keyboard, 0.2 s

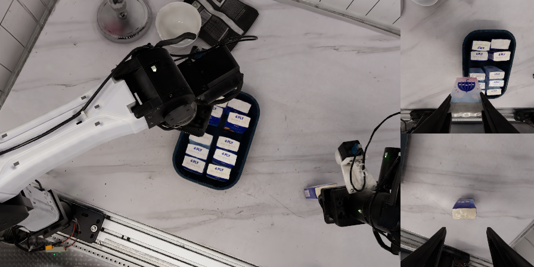R 289 634 5, -2 99 16, 99 0 13, 68. L -30 572 163, 6 99 15, 95 -1 -32, 44. Camera 751, 0 98 22, 100 0 0

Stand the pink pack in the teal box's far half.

L> d17 f6 w7 x6
